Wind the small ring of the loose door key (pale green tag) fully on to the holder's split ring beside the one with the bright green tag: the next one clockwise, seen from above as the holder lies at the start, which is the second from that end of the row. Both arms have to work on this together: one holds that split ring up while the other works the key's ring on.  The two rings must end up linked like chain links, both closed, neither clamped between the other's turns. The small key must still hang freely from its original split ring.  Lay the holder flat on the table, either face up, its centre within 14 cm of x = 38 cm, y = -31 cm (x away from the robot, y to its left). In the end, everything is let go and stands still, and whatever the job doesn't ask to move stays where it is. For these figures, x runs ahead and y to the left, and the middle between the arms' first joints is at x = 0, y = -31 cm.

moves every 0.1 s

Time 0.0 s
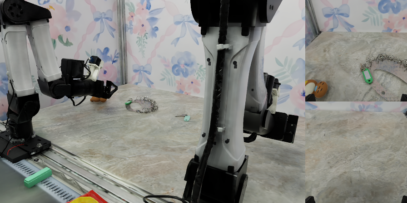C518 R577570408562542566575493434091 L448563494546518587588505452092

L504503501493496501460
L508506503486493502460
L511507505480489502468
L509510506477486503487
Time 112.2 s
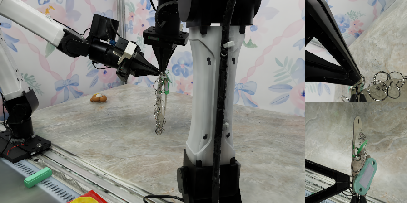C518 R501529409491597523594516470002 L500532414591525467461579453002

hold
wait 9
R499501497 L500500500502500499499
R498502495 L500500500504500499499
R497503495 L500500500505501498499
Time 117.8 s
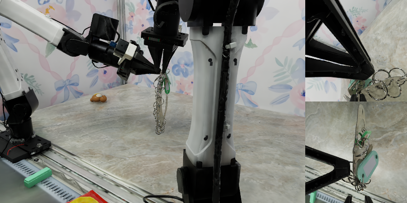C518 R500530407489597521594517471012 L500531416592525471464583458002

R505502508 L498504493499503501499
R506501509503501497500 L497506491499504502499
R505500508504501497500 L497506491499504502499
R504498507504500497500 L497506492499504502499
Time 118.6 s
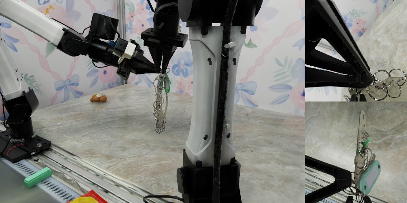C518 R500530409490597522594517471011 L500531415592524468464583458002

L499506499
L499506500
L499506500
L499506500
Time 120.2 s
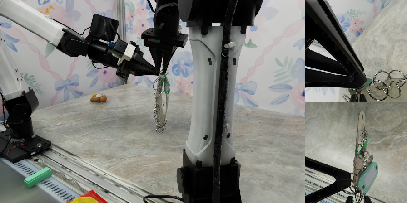C518 R500530409490597523594516471011 L500532415591525468462583458002

hold
hold
hold
hold
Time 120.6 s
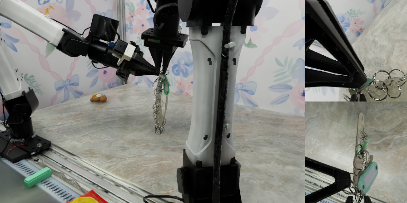C518 R500530409490597523594516471011 L500532415591525468462583458002

hold
hold
hold
hold
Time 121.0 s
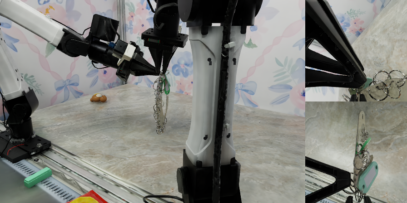C518 R500530409490597523594516471011 L500532415591526468462583458002

hold
hold
hold
hold
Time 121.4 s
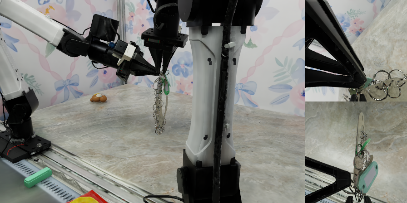C518 R500530409490597523594516471011 L500533415591526468462583458002

hold
hold
hold
hold
hold
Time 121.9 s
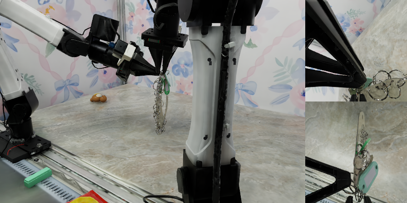C518 R500530409490597523594516471011 L500533415591526468462583458002

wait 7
R501496502
R503494504
R503494504
R502493506503500499500 L500500500493499502499
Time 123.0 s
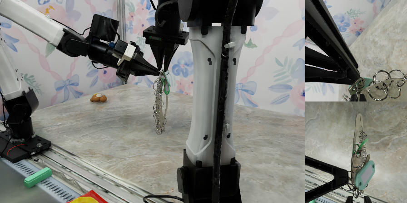C518 R501529409491597523594516470011 L500533415591526468462582458002

R501496506504499498500 L500500500486498505499
R501497506506500498500 L500500499480497507499
R501496507508500497500 L500499499476496507499
R502496507509501497500 L500498501475496508499
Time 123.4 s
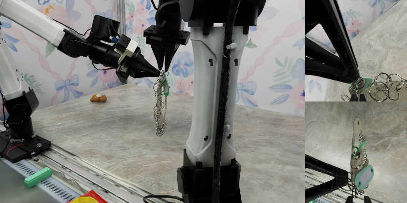C518 R502529409491596526594517470011 L500533414590526466458571443002

R501496508510501496500 L500498501474496507499
R500497509510501496500 L500497501474496507499
R499498509511501496500 L500497500474496507499
R500497510511502496500 L500498500474496507499
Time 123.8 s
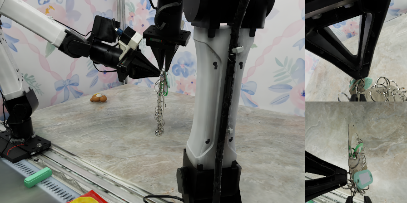C518 R502529408494594533594516471011 L500533414590525464456550425002

R500496511511502496500 L500499501474496507499
R500495512512502496500 L499500501474496507499
R500496512512502497500 L499501501473496507499
R500496511511502497500 L499500500473496507499
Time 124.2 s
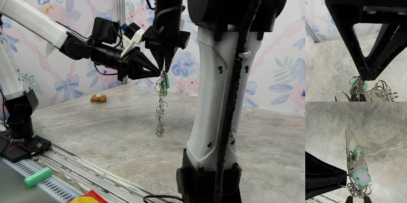C518 R502529408497592540594516471011 L500533414590522462457526413002

R500495512512502497500 L499500500474496507499
R499495513512502496500 L499499501474496507499
R499496512512502496500 L499499502474496507499
R500495513512502496500 L499499502474496507499
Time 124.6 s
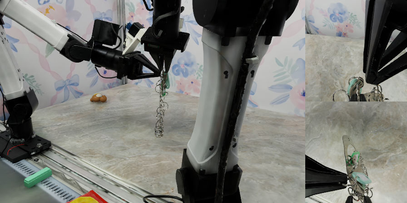C518 R502529408499589546594516471011 L500533414590520461460503409002

R500495513512502497500 L499499501474496507499
R500495513512502497500 L499499501474496507499
R499495512512503497500 L499499501474495506499
R499494512512503496500 L499499501474495506499
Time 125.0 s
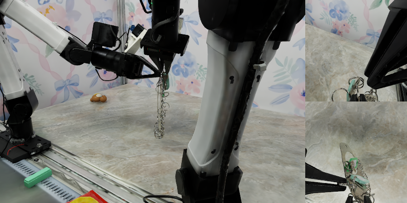C518 R502530409502585553594515471011 L500534414590517460465472410002

R499494512513503496500 L499499501474495506499
R500494513513503497500 L500498502474495506499
R501494513513503497500 L500497502475495505499
R500493513513503497500 L499497501475495505499
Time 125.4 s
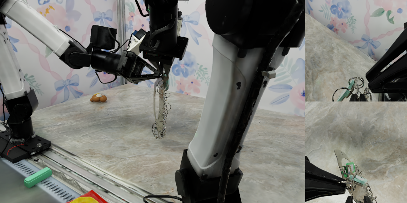C518 R502531409505581559594515471011 L500534414591514460473447419002

R499493513513503497500 L499497501475495505499
R499493512513503497500 L500497501475495505499
R499493512513503497500 L500497503475494506499
R500492512511502498500 L500498503482495503499
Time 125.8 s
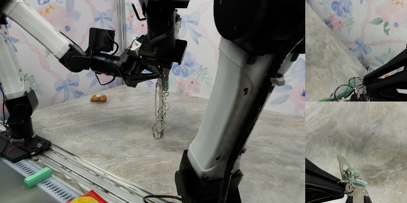C518 R502532410508576565595515471011 L499534414591511460480427434002

R499491511509502499500 L500498503489496501499
R499490511507502499500 L501498502495497499499
R499492510506502499500 L501498502499497499499
R499493509505501499500 L500499502500497498499
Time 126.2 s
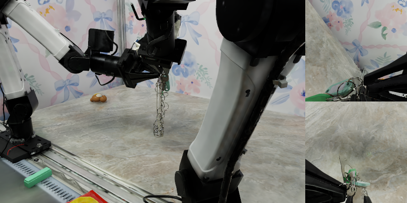C518 R502531411509573568594515471011 L500534414592510461483422440002

R499494507504501499500 L500499502501498498499
R499497505 L500499502
R499499503 L500498501
hold
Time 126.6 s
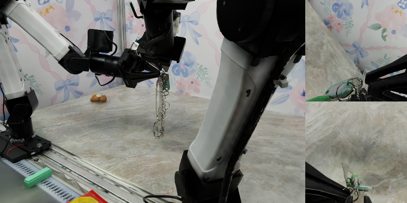C518 R502530412510571570594516471011 L500533414592509462482422439002

hold
hold
hold
hold
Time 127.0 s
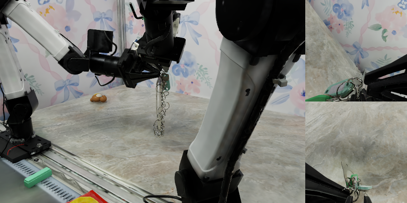C518 R502530413510571570594515471011 L500534414592508463483423439002

hold
hold
hold
hold
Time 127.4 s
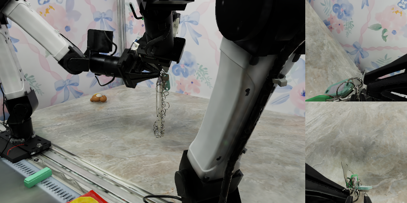C518 R502530413510571570594515471011 L500534414592508463482423439002

R500501501
R500501502
R500502503
R501502503
R501501503
R501501503
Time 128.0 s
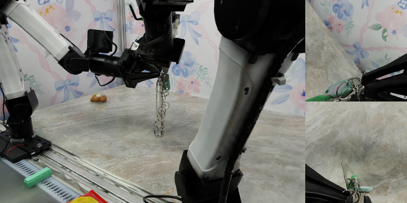C518 R502531413510571570594515471011 L500534414592508463482423439002

R500501502
hold
hold
hold
hold
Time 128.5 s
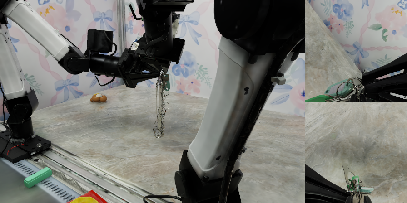C518 R502530413510571570594515471011 L500534414592508463482423439002

hold
R500502500
R500502499
R500503499
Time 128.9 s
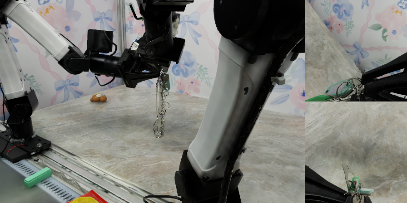C518 R502530414510571570594516471011 L500534414592508463482423439002

R500502499
R500502499
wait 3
R500501500
R500501501
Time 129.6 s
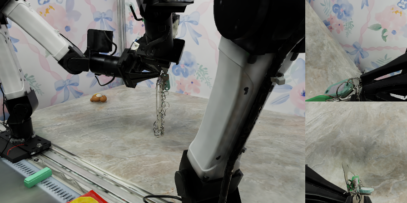C518 R502531414510571570594516471011 L500533414592508463482423439002

R501501501
hold
hold
hold
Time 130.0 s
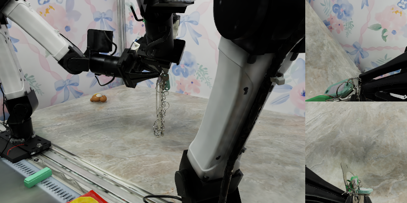C518 R502531414510571570594516471011 L500533414592508463482423439002

hold
R499500501500500500489
R499500501500500500489
hold
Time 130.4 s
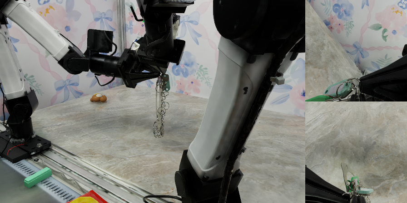C518 R502531414510571570594515471000 L500534414592509463483423439002

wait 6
R500497498
R499495496
R499494495 L500499501508501497499
R500494494500500501500 L500499501515502495499
R500494494 L500499501522503493499
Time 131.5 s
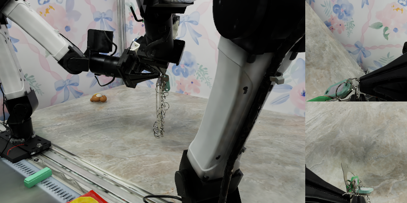C518 R502532414510571569594515471000 L499534414592509463481428433002

R500493494499500501500 L501498500525504493499
R500492494 L501497500527505492499
R500491494 L502495500528506491499
R500491495499500501514 L503492500529506490499
